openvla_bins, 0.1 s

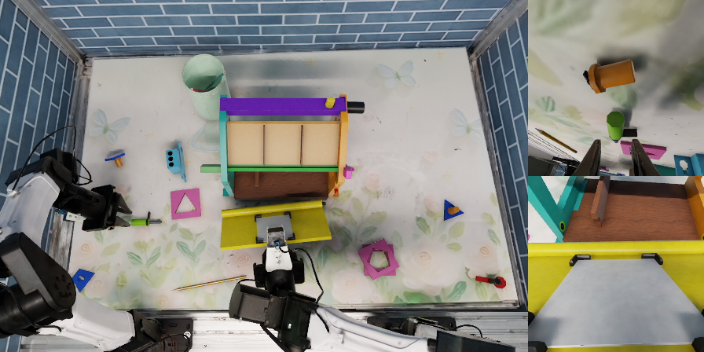R 27 156 761, -6 -56 82, 99 -10 0, 14. L -345 104 832, 40 38 83, 0 -91 41, 28. Camera 868, -2 -26 -97

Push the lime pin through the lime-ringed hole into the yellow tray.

128 128 128 127 128 128 0 128 129 130 128 128 128 78
